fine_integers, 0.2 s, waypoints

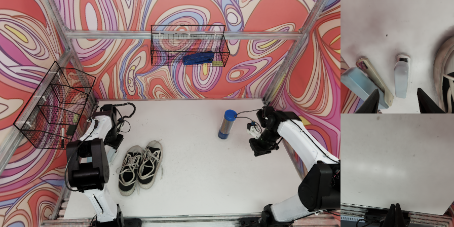R 260 -301 147, -1 0 -100, 17 -99 -1, 0. L 349 375 90, 9 20 -98, -32 -92 -21, 52. Camera -132 95 884, 65 -2 -76, -2 -100 0
25988,-30135,14684,-31259,-2616,107,0,34852,37512,8967,-28897,4928,-761,5246

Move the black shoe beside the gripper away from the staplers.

25973,-30136,14698,-31258,-2614,88,0,30966,34345,12159,-29714,3783,-272,5316
